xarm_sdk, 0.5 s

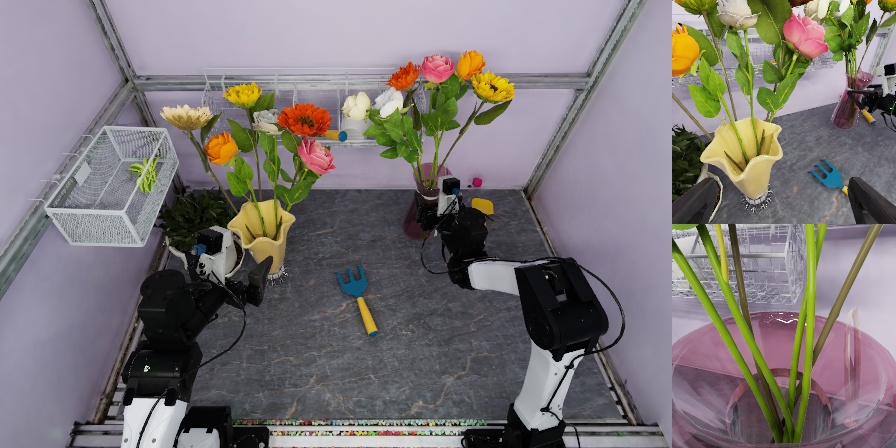R 535 -170 205, 97 26 1, 26 -97 0, 63. L 260 233 325, 91 -40 -15, -40 -92 1, 89. Camera -139 64 889, 64 0 -77, 0 -100 0
right.set_servo_cartesian([534.6, -170.2, 204.6, -8.3, -89.6, -156.8])
right.set_gripper_position(600)
left.set_servo_cartesian([260.1, 232.8, 324.6, 177.3, -81.3, -21.0])
left.set_gripper_position(845)

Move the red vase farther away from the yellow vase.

right.set_servo_cartesian([460.5, -223.4, 238.3, 4.8, -83.0, -171.6])
right.set_gripper_position(208)
left.set_servo_cartesian([260.0, 232.7, 324.7, 177.1, -81.3, -20.8])
left.set_gripper_position(847)
